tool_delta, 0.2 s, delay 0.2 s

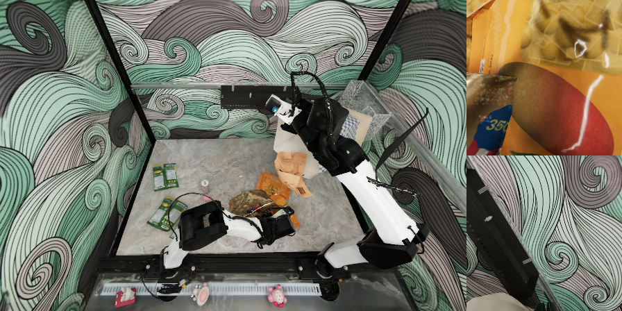R 176 340 515, -19 3 98, 47 -87 12, 3. L 175 845 351, 25 71 66, 62 40 -67, 23. Camera 887, 0 76 65, 100 0 0

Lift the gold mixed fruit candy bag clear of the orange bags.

R500500500500500500497 L478492510494493500531
